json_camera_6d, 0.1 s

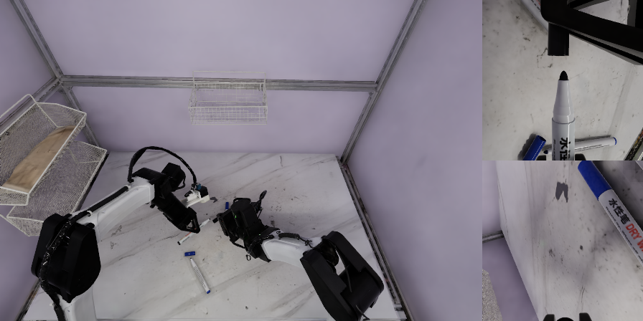R -70 200 830, -59 -7 80, 31 90 31, 13. L -151 222 773, 49 70 51, 62 13 -77, 12. Camera 823, 2 -68 -73
{"right": {"position": [-0.070, 0.200, 0.830], "rotation": [0.743, -0.435, 0.509, 0.312, 0.897, 0.311], "gripper": 0.013}, "left": {"position": [-0.151, 0.222, 0.773], "rotation": [0.609, -0.698, 0.376, 0.621, 0.126, -0.774], "gripper": 0.012}}

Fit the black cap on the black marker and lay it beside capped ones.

{"right": {"position": [-0.074, 0.182, 0.821], "rotation": [0.742, -0.456, 0.491, 0.299, 0.881, 0.366], "gripper": 0.000}, "left": {"position": [-0.151, 0.222, 0.773], "rotation": [0.610, -0.699, 0.375, 0.620, 0.126, -0.774], "gripper": 0.000}}
